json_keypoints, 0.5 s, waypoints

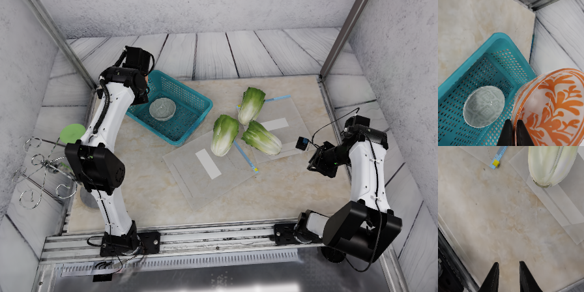R 201 -336 164, 16 29 -94, 87 -49 0, 23. L 494 275 240, 52 34 -78, 80 13 59, 4. Camera -96 2 912, 46 -3 -89, -6 -100 0
{"right": {"points": [181.3, -370.8, 277.4, 182.0, -325.2, 164.4, 219.3, -346.5, 164.2]}, "left": {"points": [431.2, 234.3, 334.0, 503.3, 276.6, 247.1, 484.3, 273.5, 233.0]}}

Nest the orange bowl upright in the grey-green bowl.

{"right": {"points": [181.5, -369.8, 278.1, 181.7, -324.6, 164.8, 219.8, -346.2, 164.7]}, "left": {"points": [451.4, 187.0, 279.2, 510.0, 218.3, 178.8, 492.0, 217.4, 170.0]}}
